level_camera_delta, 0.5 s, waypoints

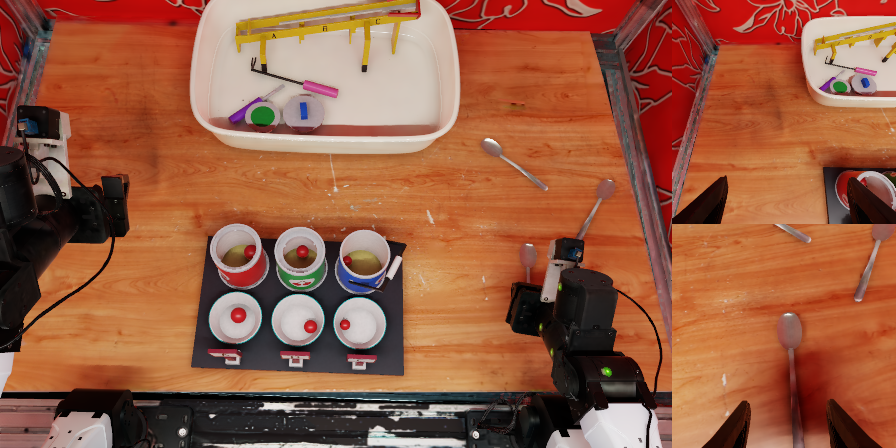R 337 807 218, 10 76 64, 99 1 -16, 53. L -282 592 290, 1 64 77, 100 1 -1, 80. Camera 860, 3 93 37, 100 -3 0

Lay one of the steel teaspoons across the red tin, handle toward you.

R503504504500499499475 L500500500500500500501
